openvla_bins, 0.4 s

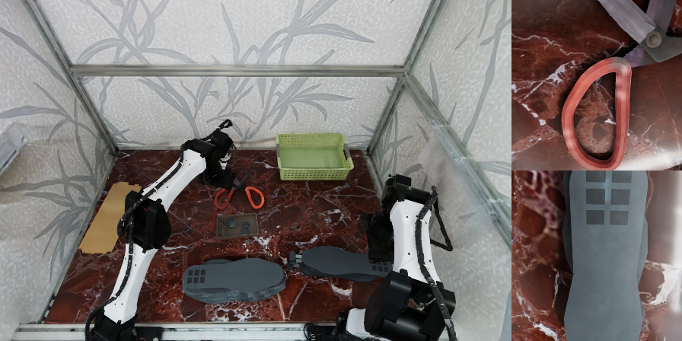R 329 214 778, -1 63 78, -11 77 -63, 85. L -130 52 989, 6 44 89, 97 20 -17, 75. Camera 888, 0 -64 -76

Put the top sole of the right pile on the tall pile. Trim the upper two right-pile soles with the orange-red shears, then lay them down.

128 128 128 128 128 128 234 128 128 128 128 128 128 203
